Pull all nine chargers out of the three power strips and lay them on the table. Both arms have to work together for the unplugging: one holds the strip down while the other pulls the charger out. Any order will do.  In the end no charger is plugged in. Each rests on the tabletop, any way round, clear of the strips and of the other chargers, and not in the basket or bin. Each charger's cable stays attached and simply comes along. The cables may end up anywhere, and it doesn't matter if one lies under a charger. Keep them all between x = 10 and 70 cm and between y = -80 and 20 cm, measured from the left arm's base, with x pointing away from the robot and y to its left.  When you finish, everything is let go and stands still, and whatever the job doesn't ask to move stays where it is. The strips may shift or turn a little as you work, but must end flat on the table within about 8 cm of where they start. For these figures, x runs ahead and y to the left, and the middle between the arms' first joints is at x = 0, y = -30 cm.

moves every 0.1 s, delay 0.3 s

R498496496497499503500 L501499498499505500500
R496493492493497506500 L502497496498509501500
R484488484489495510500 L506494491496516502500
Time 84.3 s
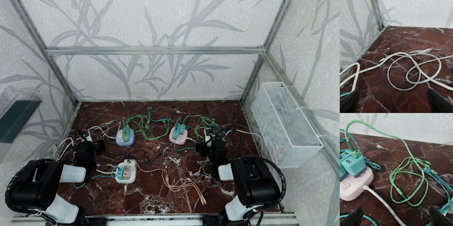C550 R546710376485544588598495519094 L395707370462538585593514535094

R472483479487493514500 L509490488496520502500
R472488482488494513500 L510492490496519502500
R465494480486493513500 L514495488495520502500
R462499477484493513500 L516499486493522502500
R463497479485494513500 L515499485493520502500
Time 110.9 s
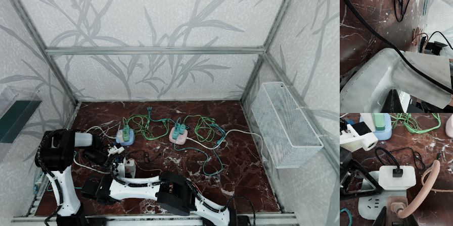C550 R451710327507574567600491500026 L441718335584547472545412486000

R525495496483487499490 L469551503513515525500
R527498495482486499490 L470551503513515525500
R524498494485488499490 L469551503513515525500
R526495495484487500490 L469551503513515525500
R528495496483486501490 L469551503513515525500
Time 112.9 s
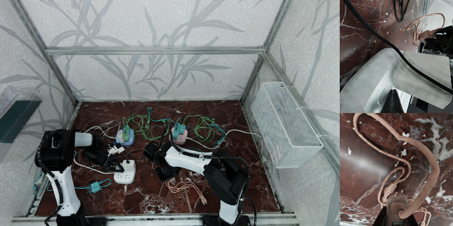C550 R502718326510599499583492555026 L441718335583547472545412486000

R518508489489492500490 L470551503513515525500
R514507489490493500490 L469551503513515525500
R512507490491495500490 L469551503513515525500
R510507490492496500490 L469551503513515525500
R508508490492497501490 L469551503513515525500
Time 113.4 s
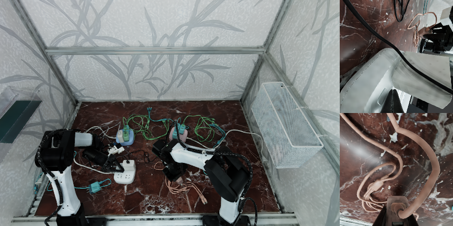C550 R510721326513599492578495563026 L441718335583547472545412486000

R507509490493498501490 L470551503513515525500
R508512490494498501490 L470551503513515525500
R508512489494498500490 L469551503513515525500
R508511489494499499525 L469551503513515525500
R508511489494499499525 L469551503513515525500
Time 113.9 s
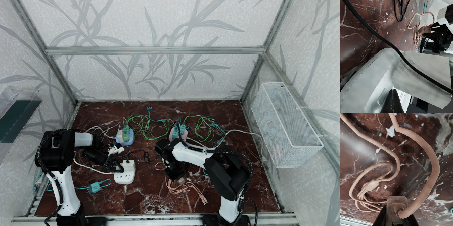C550 R511722326513599489576497565026 L441718335583547472545412486000

R507510490494499499519 L470551503513515525500
R504504493496499500500 L469551503513515525500
R502501495497499501500 L469551503513515525500
R503501494497499501500 L470551503513514525500
R502500494497500501500 L469551503513514525500
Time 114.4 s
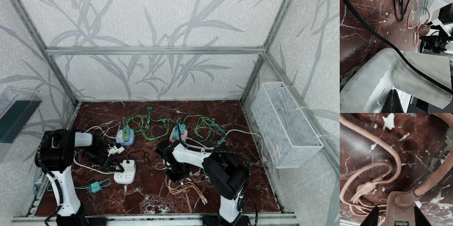C550 R513724325514598488576498565049 L441718335583547472545412486000

R500499496 L469551503513515525500
R499498498 L469551503513514524500
R499498499 L470551503513514524500
R500498499 L470551503513514524500
R500498500 L470551503513514525500
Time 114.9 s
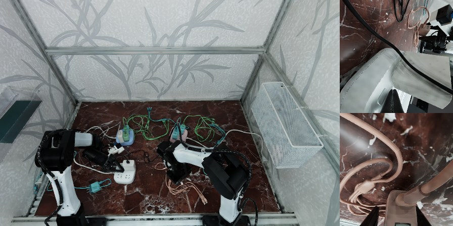C550 R513725323513598485575500566049 L441718335583547472545412485000

L469551503513514525500
L469551503513514524500
L470551503513514524500
L470551503513514524500
L470551503513514524500
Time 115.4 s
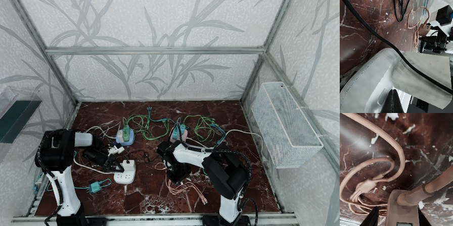C550 R513725323513598484575500566049 L441718335583547472545412485000

L470551503513514524500
L469551503513514524500
L470551503513514524500
L470551503513514524500
L470551503513514524500
L470551503513514524500
L470551503513514524500
L470551503513514524500
R499494502502497504500 L470551503513514524500
R498489502504494507500 L469551503513514524500
R495477506507490513500 L470551503513514524500
R493470507508487517500 L470551503513514524500
R489468513508485519500 L470551503513514524500
R484468516508483519500 L470551503513514524500
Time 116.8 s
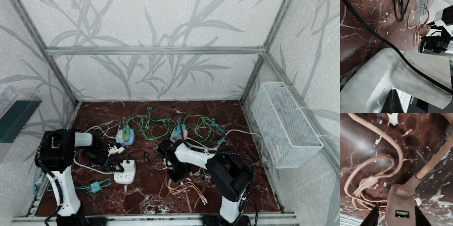C550 R513722324509599488574501567049 L441718335583547472545412485000

R476473521508482519500 L470551503513514524500
R467473527509481521500 L470551503513514524500
R458476530511481522500 L470551503513514524500
R454479530511482523500 L470551503513514524500
R461487522509486518500 L470551503513514524500
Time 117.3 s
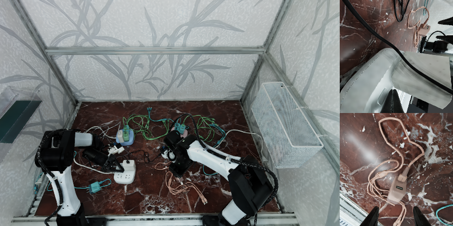C550 R508708331486599499560509579049 L441718335583547472545412485000

R457492520509486518500 L469551503513514524500
R453496519509486519500 L469551503513514524500
R458498517508488516500 L470551503513514524500
R452498515509487518500 L470551503513514524500
R445497511510485520500 L470551503513514524500
